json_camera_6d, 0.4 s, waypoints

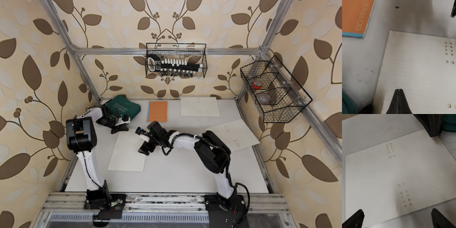R -163 183 895, -70 32 64, 34 -64 69, 90. L -292 103 989, 69 41 60, 10 76 -64, 0. Camera 884, -1 -64 -77
{"right": {"position": [-0.163, 0.183, 0.895], "rotation": [-0.626, -0.700, -0.344, 0.337, -0.641, 0.690], "gripper": 0.090}, "left": {"position": [-0.292, 0.103, 0.989], "rotation": [0.720, -0.499, -0.483, 0.099, 0.762, -0.640], "gripper": 0.000}}

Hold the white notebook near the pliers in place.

{"right": {"position": [-0.203, 0.254, 0.854], "rotation": [-0.788, -0.405, -0.464, 0.083, -0.816, 0.572], "gripper": 0.090}, "left": {"position": [-0.291, 0.104, 0.989], "rotation": [0.718, -0.500, -0.484, 0.099, 0.762, -0.640], "gripper": 0.000}}
